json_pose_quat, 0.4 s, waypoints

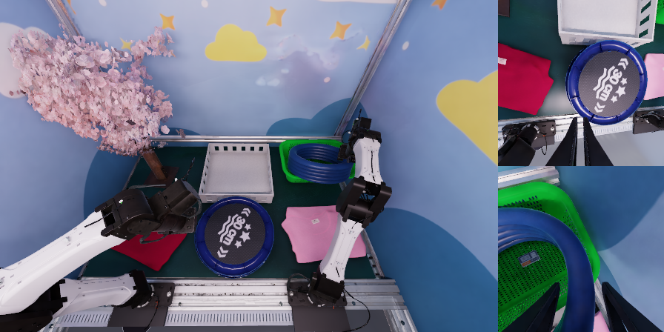R 496 -537 172, 32 -38 -87, -45 -87 21, 61. L 170 123 238, 33 -14 -93, 0 -99 15, 10. Camera -53 -55 795, 63 -1 -77, 0 -100 1
{"right": {"position": [0.496, -0.537, 0.172], "rotation": [0.154, 0.944, -0.205, 0.205], "gripper": 0.061}, "left": {"position": [0.170, 0.123, 0.238], "rotation": [0.075, 0.983, 0.014, 0.165], "gripper": 0.010}}

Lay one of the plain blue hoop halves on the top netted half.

{"right": {"position": [0.496, -0.537, 0.173], "rotation": [0.153, 0.943, -0.205, 0.211], "gripper": 0.022}}
